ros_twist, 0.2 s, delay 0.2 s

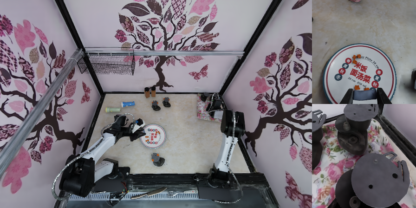R 567 -425 26, 74 -31 -60, -39 -92 -1, 55. L 234 143 134, 31 -79 -53, -92 -40 5, 29. Camera -145 37 903, 63 4 -78, 7 -100 1

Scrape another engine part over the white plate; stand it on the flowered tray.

right_twist: {linear: {x: -0.001, y: 0.002, z: -0.004}, angular: {x: 0.03, y: 0.02, z: 0.00}}
right_gripper: {position: 0.014}
left_twist: {linear: {x: 0.000, y: 0.000, z: 0.000}, angular: {x: 0.00, y: 0.00, z: 0.00}}
left_gripper: {position: 0.000}
